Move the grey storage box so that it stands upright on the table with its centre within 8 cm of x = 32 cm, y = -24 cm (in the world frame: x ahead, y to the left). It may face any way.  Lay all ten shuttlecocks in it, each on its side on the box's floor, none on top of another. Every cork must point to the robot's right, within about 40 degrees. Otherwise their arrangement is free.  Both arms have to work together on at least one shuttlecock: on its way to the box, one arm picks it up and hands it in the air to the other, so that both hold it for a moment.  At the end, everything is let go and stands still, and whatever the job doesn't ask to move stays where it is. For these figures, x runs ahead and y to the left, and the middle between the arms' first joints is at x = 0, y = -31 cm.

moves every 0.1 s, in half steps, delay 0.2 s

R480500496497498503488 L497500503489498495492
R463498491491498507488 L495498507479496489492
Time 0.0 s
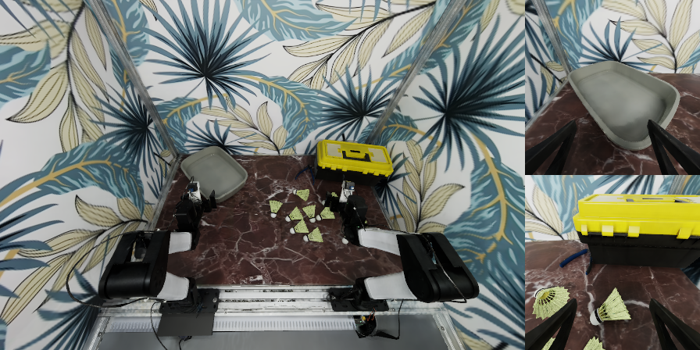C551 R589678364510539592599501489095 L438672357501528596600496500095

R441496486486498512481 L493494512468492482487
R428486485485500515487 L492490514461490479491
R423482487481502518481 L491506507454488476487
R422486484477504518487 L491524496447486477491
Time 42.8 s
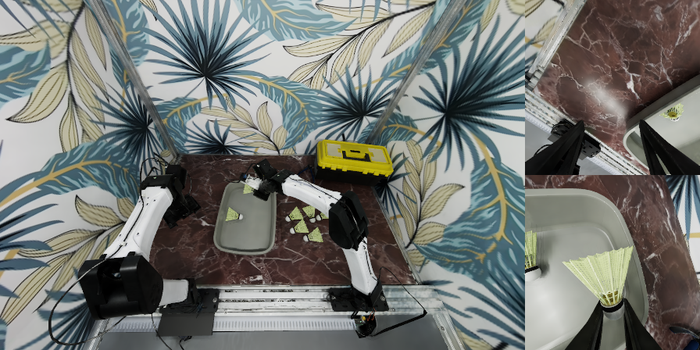C551 R493684366466585540534471590026 L430664323492599507571501571073

R443498511508468508490 L497494512511500500500
R449496508507470509490 L497494512511500500500
R453496508504474510490 L497492512511500500500
R453496508504476510490 L495492511511498500500
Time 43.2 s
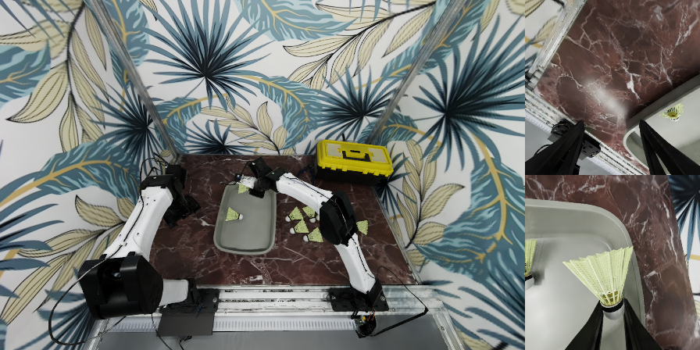C551 R489686368462584539524469592026 L430664323492599507571501571073

R456494507504476510490 L497492512511498500500
R458496506504478510490 L496492514513498501500
R458496506504478510490 L496492514513500501500
R461494505502480510490 L496492514513500501500
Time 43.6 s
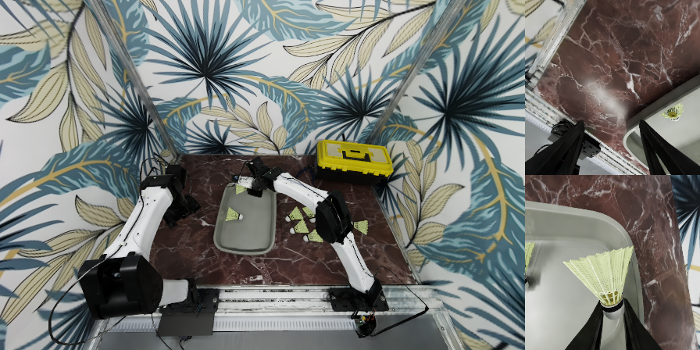C551 R485687369460584537518467593026 L430664323492599507571501571073

R466492503502482510490 L497492512511500500500
R470490498500486511490 L495494511511498500500
R473490497500488511490 L495494511511498500500
R475488498500488511490 L497492512511500500500
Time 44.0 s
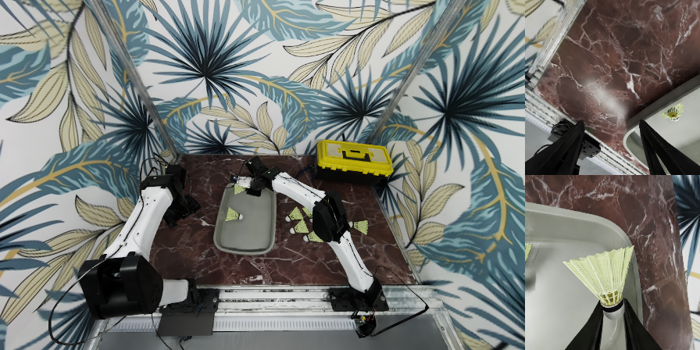C551 R484688370459584537515466593026 L430664323492599507571501571073

R474488500502488512490 L495492511511500500500
R472488499502488512490 L495492511511498500500
R474488500502490512490 L497492512511498500500
R474488500502490512490 L496492514511498500500
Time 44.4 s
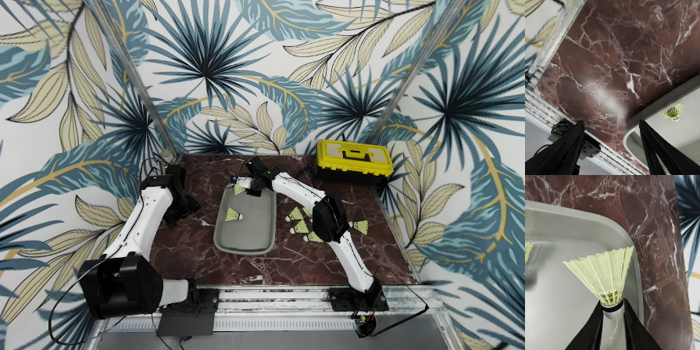C551 R484688370459584536514467593026 L430664323492599507571501571073

R474488500502490512490 L496492514513500501500
R474488500502490512490 L496492514513500501500
R474488500502490512490 L496492514513498501500
R474488500502490512490 L497492512511498500500
R475488502502490512490 L497494512511498500500
R479490504502492510490 L497492512511500500500
R485492504501496507490 L497492512511500500500
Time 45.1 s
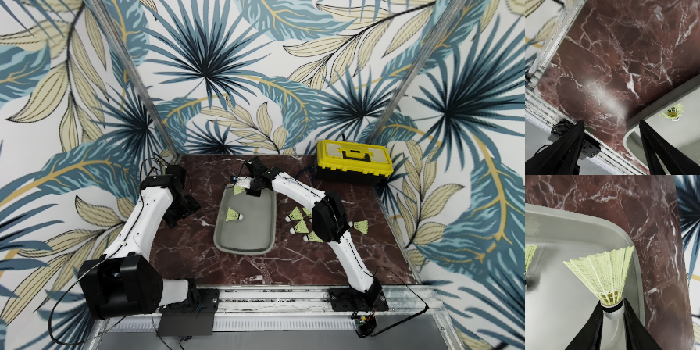C551 R482687369456583535512467594026 L430664323492599507571501571073

R492494503 L497492512511500500500
R494496504 L496492514513498501500
R494496504 L496492514513498501500
R494496504 L496494509511498500500
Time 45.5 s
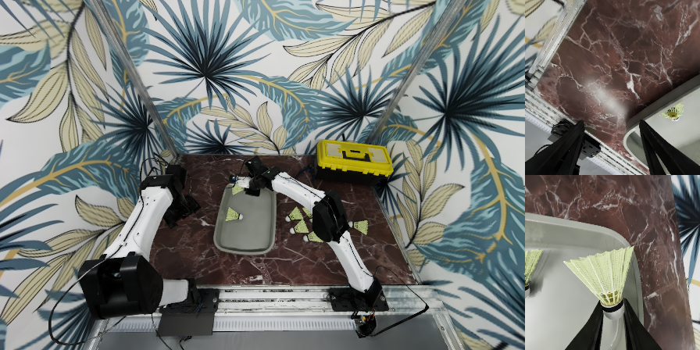C551 R482687369454582534512468594026 L430664323492599507571501571073

R494496504 L497494507508500501500
R494498504 L498496506508500501500
R496496505 L498496506506498501500
R494496504 L498496506506498501500
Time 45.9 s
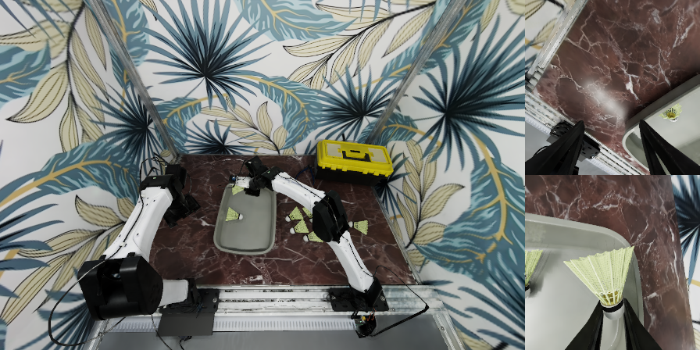C551 R481687369454582534512468594026 L430664323492599508571500571073

R494496504 L498494506506498501500
R496496505 L498494506508500501500
R497522501494510504490 L498494506508500501500
R498546499485522504490 L497494507508500501500
R502564496482528506490 L498494506506498501500
R505580493479530504490 L498496506506498501500
R507574494484522502490 L498494506506498501500
R504556502493516501490 L498494506506500501500
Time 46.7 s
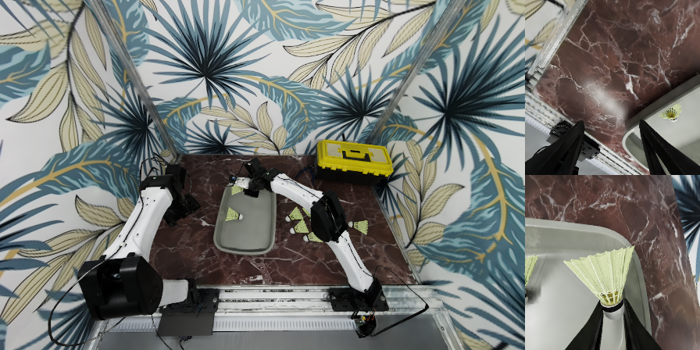C551 R481694368455584532521475594026 L430664323492599508571500571073

R502538505497512501490 L498496506506500501500
R501526507499508502490 L497494507508500501500
R501522507499508502490 L497494507508498501500
R505524504500506500490 L497496507508498501500
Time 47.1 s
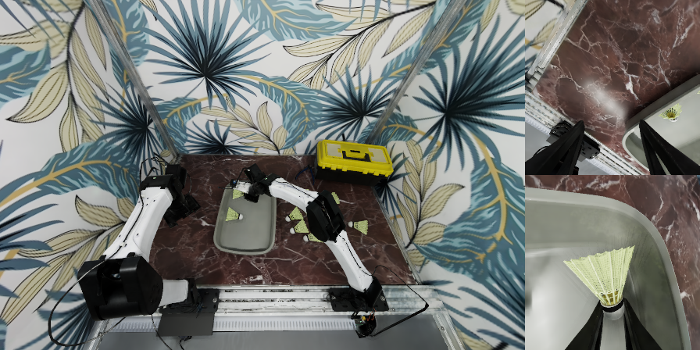C551 R481699368456584532524477594026 L430664323492599508571500571073

R507522503498506499514 L498496506506498501500
R508522501499506497512 L498496506506500501500
R507516503499506497509 L498496506506500501500
R508516501 L498496506506500501500
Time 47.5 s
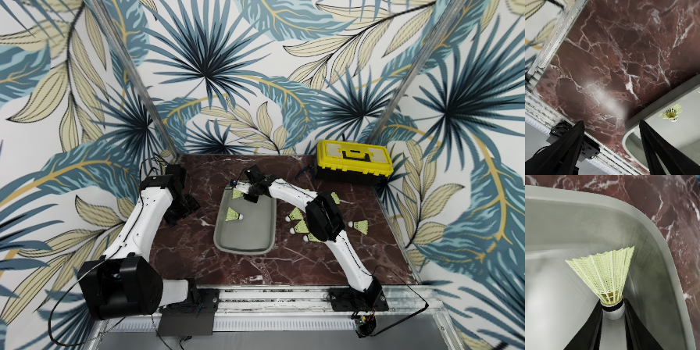C551 R480700368455583533525476594037 L430664323492599508571500571073

R508516501 L498496506506498501500
R508516501 L498496506506498501500
R508490501 L497496503506498501500
R506462501 L497496503506500501500
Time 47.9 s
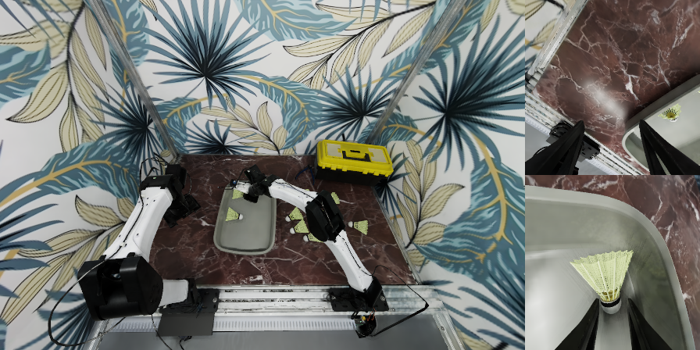C551 R480700368455583533525476594037 L430664324492599509571500571073

R511436500494512499500 L497496503
R511412500493518501500 L497496503
R527416494488532503500 L498496504
R543424486481542503500 L498496504
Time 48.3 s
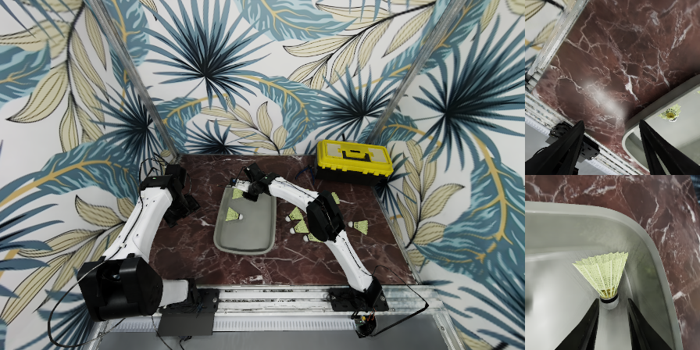C551 R480693369456584533528478593037 L430664324492599509571499571073

R559432479479550504500 L498496504
R568434479480556507500
R577442478482558507505
R580454482482560507505
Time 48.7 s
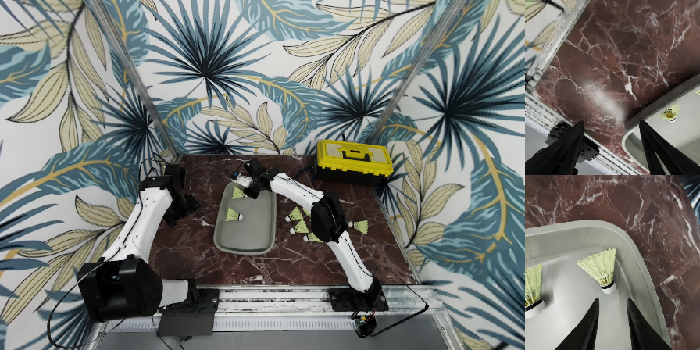C551 R486687365462587532547488588038 L430663324492599510571498571073

R582462485483562508500
R582468487483562508500
R585470490485564509500
R583468494489564511500
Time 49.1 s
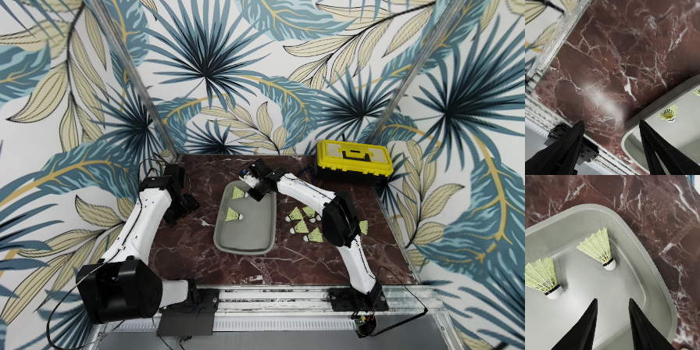C551 R495686360468590531567498574041 L430663324492599512571498571073

R581466493489564511500
R579466493491562511500
R577466494493562512500
R580468491493564512500
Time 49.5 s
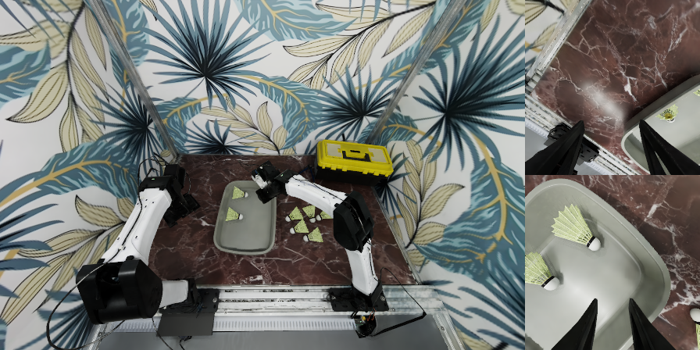C551 R503685357474591531583505556041 L430663324492599512571498571073

R579470493493564510500
R579470493495564511500
R579472493496564509500
R583474490496564509500
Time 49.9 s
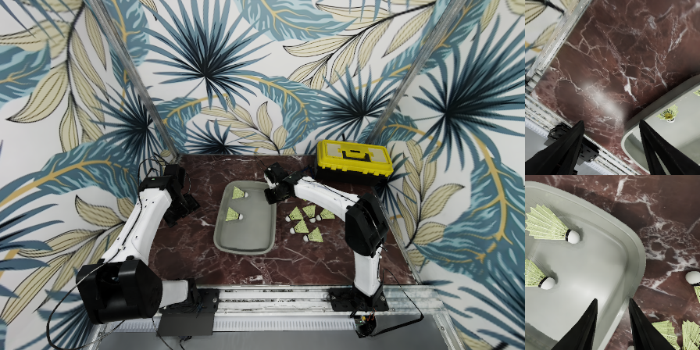C551 R514684354480593531595511528041 L430663324492599512571498571073

R583474490496564509500
R584478486494564508500
R584478486495564507500
R586480482495564507500
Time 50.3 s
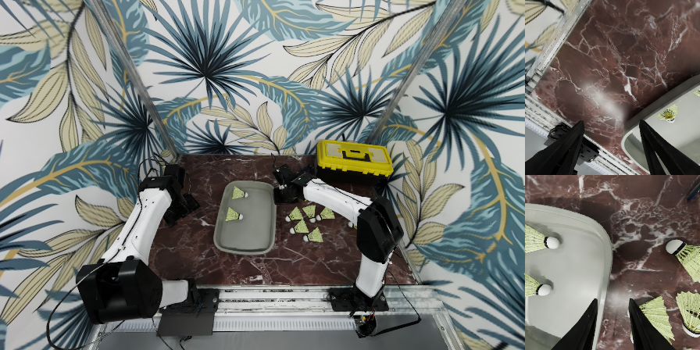C551 R523683353484593532599516504041 L430663324492599512571498571073

R587482479496564505500
R590484478496564505500
R589484479497564503500
R590486478497564503500
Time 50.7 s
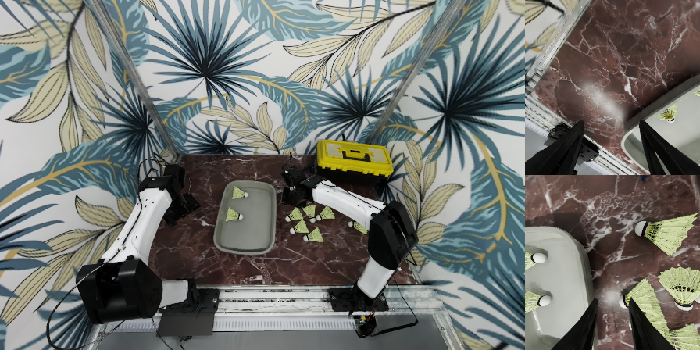C551 R533682350489594532595519477041 L430663324492599512571498571073

R591486476497564503500
R592488474497564503500
R592490474497564501500
R590492473497564501500
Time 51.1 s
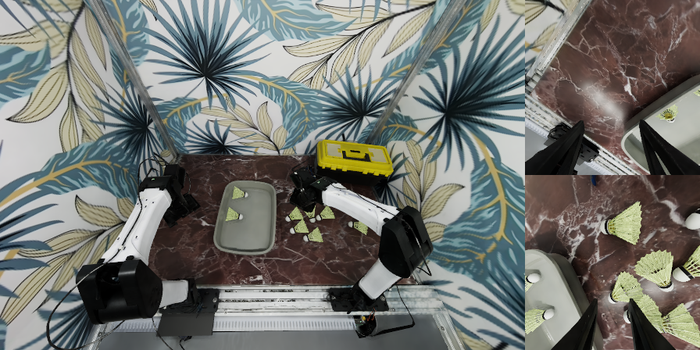C551 R543682348494595531585522451041 L430663324492599512571498571073

R591496471497564501500
R589498470498564499500
R570496478499548497500
R563498479500544496500
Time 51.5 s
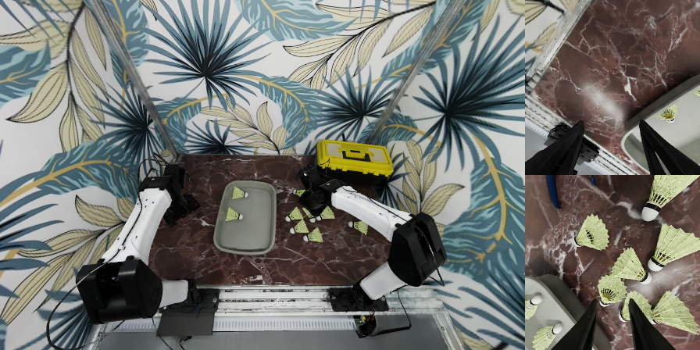C551 R554682346499596529567522429041 L430663324492599512571498571073

R561500480502540496500
R564502477502540496500
R556496480502534496500
R549494488504530495500
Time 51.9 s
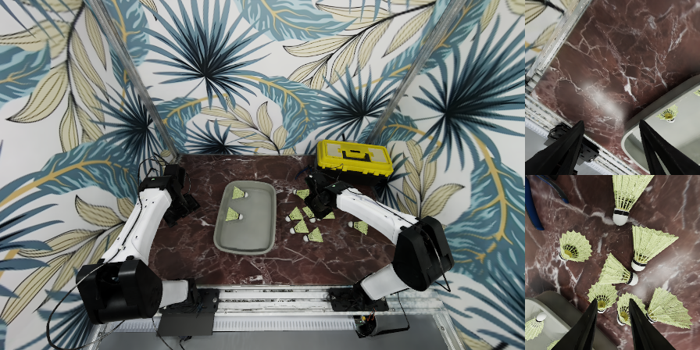C551 R561684343503596527552522417041 L430663324492599512571498571073

R544496488502526494500
R545500487502526494500
R545498487502526494500
R544498488502524494500
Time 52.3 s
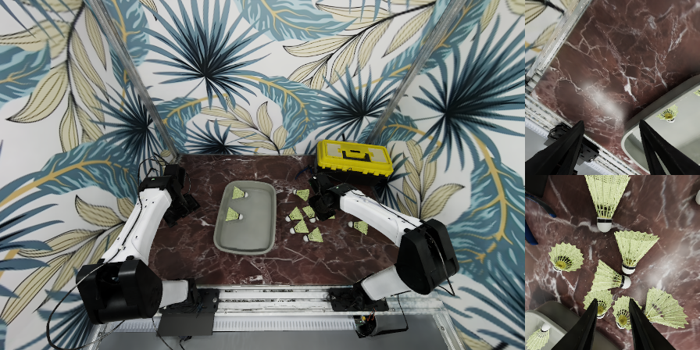C551 R564684343505596527544522413041 L430663324492599512571498571073

R541496489505522493500
R536494492503518493500
R532492492503514493500
R528490495503512493500
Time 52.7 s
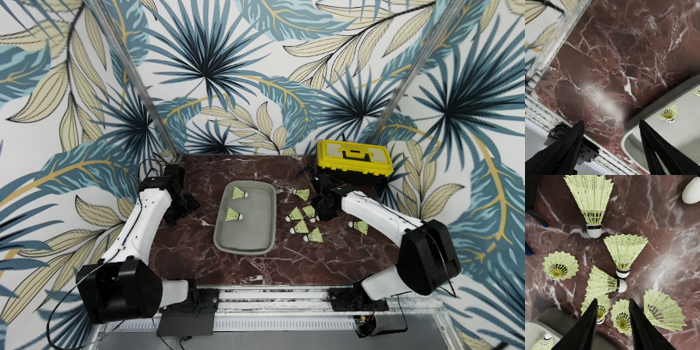C551 R566686342506596526538522410041 L430663324492599512571498571073

R528490495503510493500
R528490495503508493500
R528490495503508493500
R527490494503508493500
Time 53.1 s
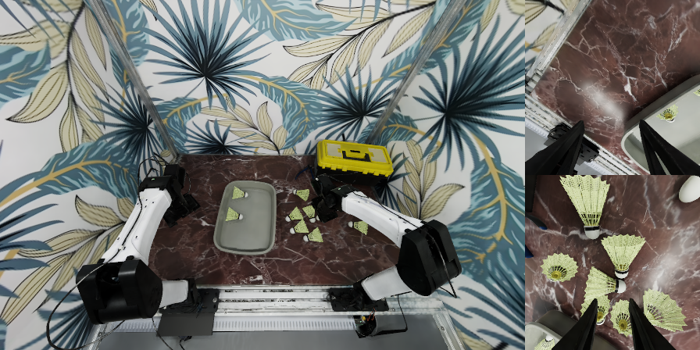C551 R567685342506596526536522410041 L430663324492599512571498571073

R527490494503508493500
R527490494503508493500
R527490494503508493500
R527490494503508493500
R527490494503508493500
R523492492503506493500
R517496492501504494500
R510500491
R507502494
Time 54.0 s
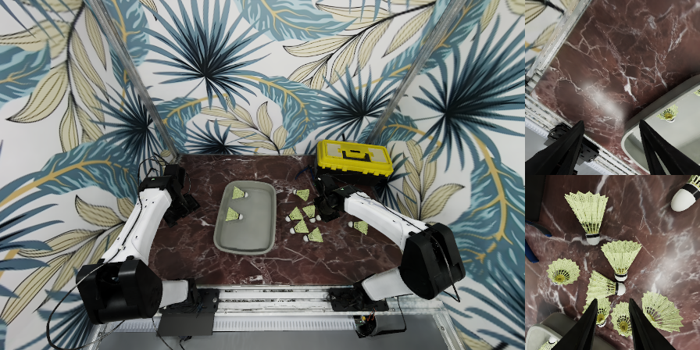C551 R569684342509595528535524409041 L430663324492599512571498571073

R505502493
R504502495
R504502495
R504502495
R504502495
R504502495
R504502495
R502502496
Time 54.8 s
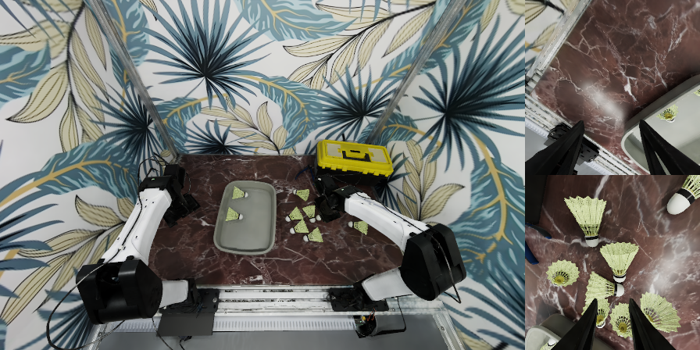C551 R570684341510596528535523409041 L430663324492599512571498571073

hold
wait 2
R504532502
R507560505
R506562507
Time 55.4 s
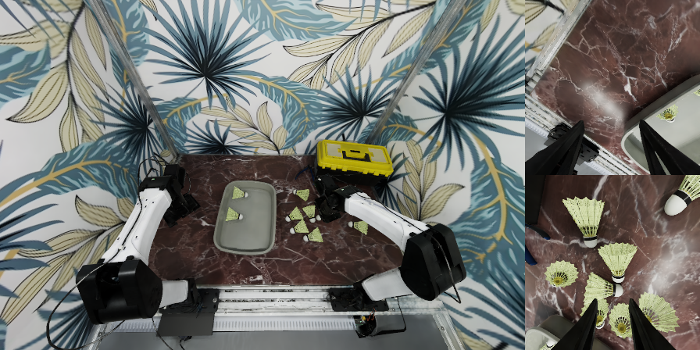C551 R570685341510596527534522409041 L430663324492599512571498571073

R503564519
R497560527
R497556527506498502500
R496550524
